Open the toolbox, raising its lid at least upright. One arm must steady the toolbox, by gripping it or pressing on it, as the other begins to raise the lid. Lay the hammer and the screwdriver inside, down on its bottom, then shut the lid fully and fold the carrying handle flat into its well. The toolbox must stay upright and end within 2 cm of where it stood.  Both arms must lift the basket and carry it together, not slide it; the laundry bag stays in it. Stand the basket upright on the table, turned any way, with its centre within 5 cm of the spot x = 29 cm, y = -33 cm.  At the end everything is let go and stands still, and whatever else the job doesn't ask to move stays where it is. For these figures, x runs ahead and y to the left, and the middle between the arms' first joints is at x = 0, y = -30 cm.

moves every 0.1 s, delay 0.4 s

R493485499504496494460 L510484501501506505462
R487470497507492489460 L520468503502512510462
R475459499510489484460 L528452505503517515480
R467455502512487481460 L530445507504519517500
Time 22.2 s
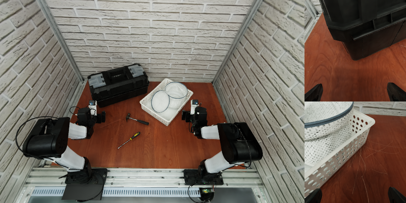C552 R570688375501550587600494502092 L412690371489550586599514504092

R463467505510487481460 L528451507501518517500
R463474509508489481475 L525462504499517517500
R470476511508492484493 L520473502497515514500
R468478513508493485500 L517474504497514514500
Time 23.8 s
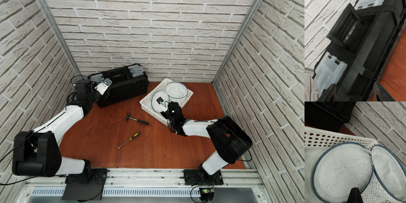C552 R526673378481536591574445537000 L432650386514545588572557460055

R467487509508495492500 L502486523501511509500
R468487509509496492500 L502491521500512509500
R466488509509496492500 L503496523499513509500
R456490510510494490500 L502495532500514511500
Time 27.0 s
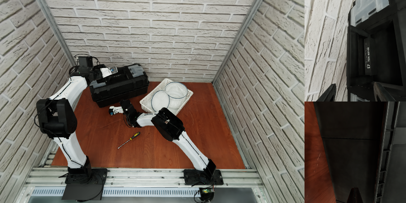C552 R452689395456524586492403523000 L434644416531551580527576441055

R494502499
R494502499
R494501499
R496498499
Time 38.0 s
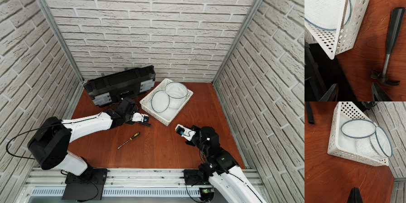C552 R550667333468547583546431556000 L480679361525574562481567428049

L505516485478503504500
L503516485479502504500
L506514489479502504500
L504512490483502503500
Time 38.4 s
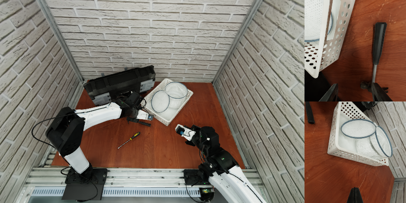C552 R550667333468547583546431556000 L485684361523588542475547415049

L502511489484502503500
L501510488484501502500
L504510491484501502500
L504511491483501502500
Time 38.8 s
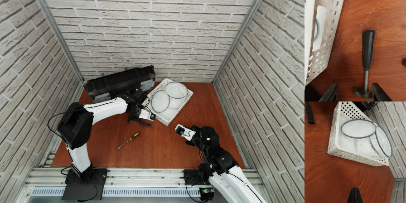C552 R550667333468547583546431556000 L487686359520594529472534410049

L502510491485501502500
L499508491488501502500
L497506491491501501500
L497504493493500500500
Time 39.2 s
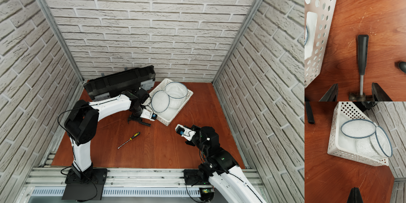C552 R550667333468547583546431556000 L489688358518597517471522407049

L498504496494500500500
L498504496494500500500
L499503497495500500500
L499503497497501500500
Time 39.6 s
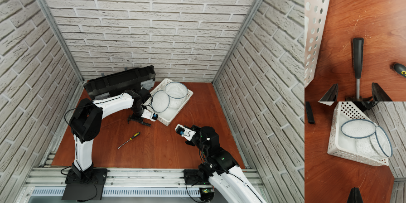C552 R550667333468547583545431556000 L490690356516598511470515406049

L500501498
hold
hold
hold
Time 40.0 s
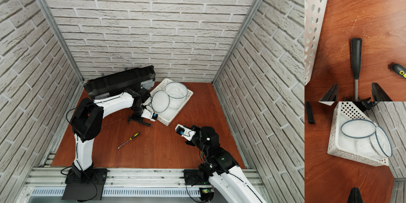C552 R550667333468547583545431556000 L489690356516598507470512405049

hold
L501511502
L502519502
L502525502
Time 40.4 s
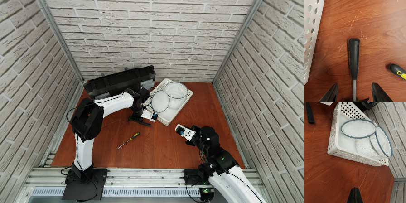C552 R550667333468547583545431556000 L489691355517598506470510405049

L502526500
L501521499
L501518499
L501515499
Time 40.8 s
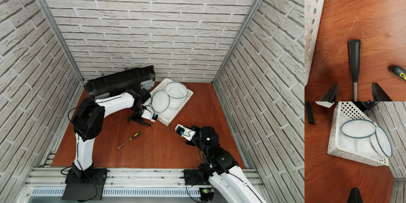C552 R550667333468547583545431556000 L490693356517598506470511405049

L501516498
L501516498
L500516497
L500515496
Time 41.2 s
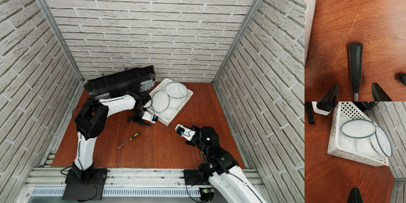C552 R550667333468547583545431556000 L490698357517598506470511405049

L500513495
L500511495
L499508496
L498507495
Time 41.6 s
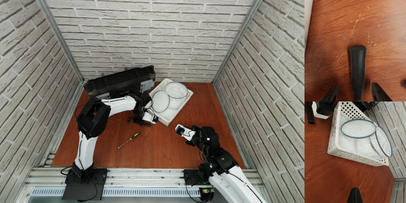C552 R550667333468547583545431556000 L491701357517598506470511405049

L498507495
L498507494
L498505496
L499503498
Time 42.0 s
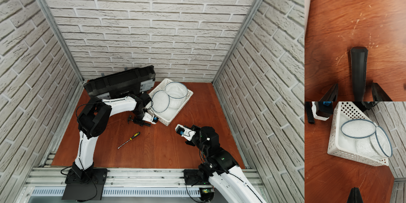C552 R550667333468547583545431556000 L491702358517598506470511405049

hold
hold
hold
hold
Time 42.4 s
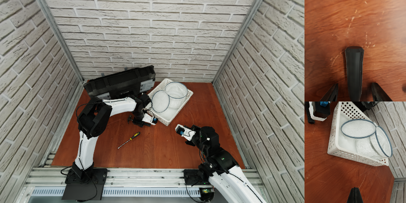C552 R550667333468547583545431556000 L490704357517598506470510405049

L500500500499500501460
L499500500499500501460
L499500500499500501469
L500499501500499500483
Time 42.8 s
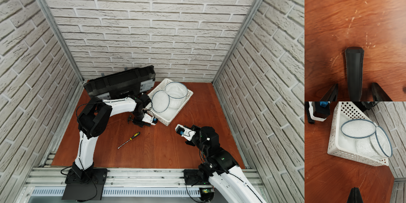C552 R550667333468547583545431556000 L491704357517598506470511405049

L500499501500499500483
L500499501500499500483
L499484501
L499469500
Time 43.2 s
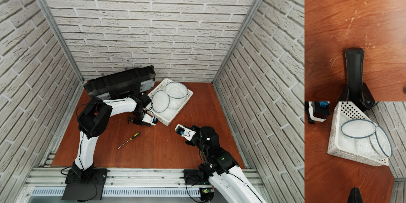C552 R550667333468547583545431556000 L491704356517598506470511405017

L499455501
L500444502
L500452502503500498490
L499462501503500498490
L499474500503500498490
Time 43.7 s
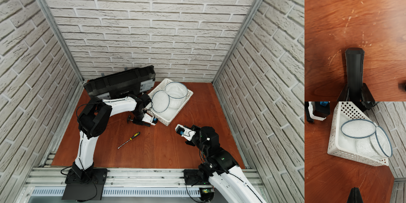C552 R550667333468547583545431556000 L490703356515599504470508405017

L499480501503500498490
L501481503504500497490
L502481504504500497490
L502482505504500497490
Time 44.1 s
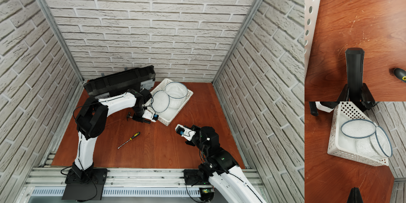C552 R550667333468547583545431556000 L490694356514599503470507405017

L502486504504500497490
L502492503503500498490
L502498502
L500502501
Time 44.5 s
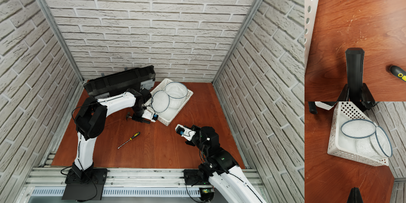C552 R550667333468547583545431556000 L490692355514599503470507405017

L500503501
L500503501
L500503500
L500503500
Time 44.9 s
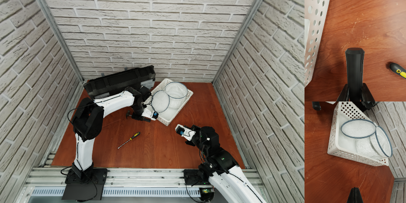C552 R550667333468547583545431556000 L490688356516599505470510405017

L500503500
L500503500
L499503499
L499503499
L487496495500497500490
L475488491501493500490
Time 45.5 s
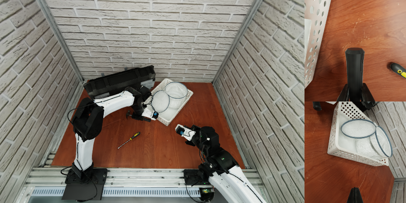C552 R550667333468547583545431556000 L490688356516598506470511405017

L464480486502490500490
L471476493504491499490
L471475494505490499490
L469480492504489499490
L461482488503487500490
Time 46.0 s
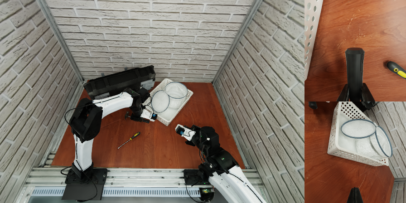C552 R550667333468547583545431556000 L488689355516599506471510405017

L469484492503490500490
L470482494504490499490
L467484492503489499490
L459484489503487499490
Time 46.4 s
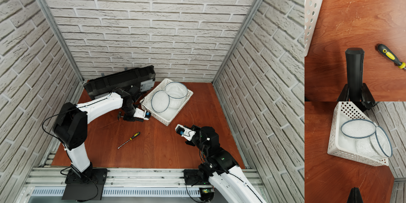C552 R550667333468547583545431556000 L477682351516598512482515403017

L468486493503490499490
L469485492503490499490
L467487492503490500490
L459486490503488500490
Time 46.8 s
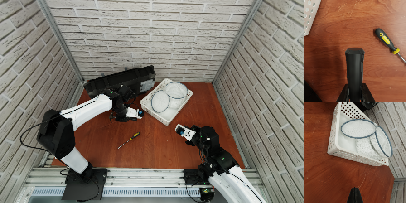C552 R550667333468547583545431556000 L467676349516597518492519402017

L468488491502491500490
L469488491503491500490
L467490491503490499490
L459488489503488499490
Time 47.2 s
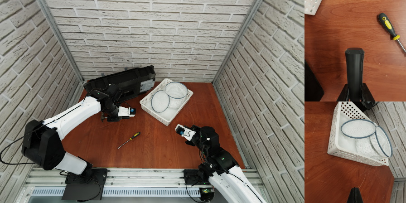C552 R550667333468547583545431556000 L457671348515596524503524403017

L469489491503492500490
L471489491503493500490
L469491490503493499490
L461489489503490499490
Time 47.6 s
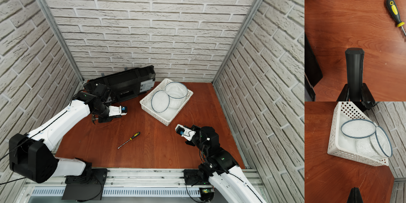C552 R550667333468547583545431556000 L446666346512595530516528405017

L472490491503493499490
L476489491504495499490
L473489492504494498490
L465486491506491498490
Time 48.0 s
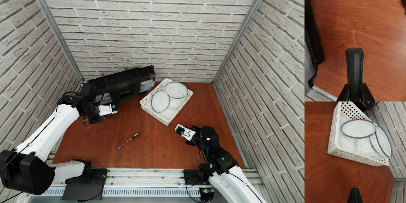C552 R550667333468547583545431556000 L434662344508593536528533410017

L475489493504494498490
L478487495505496498490
L476484498506496497490
L468478499509493497490
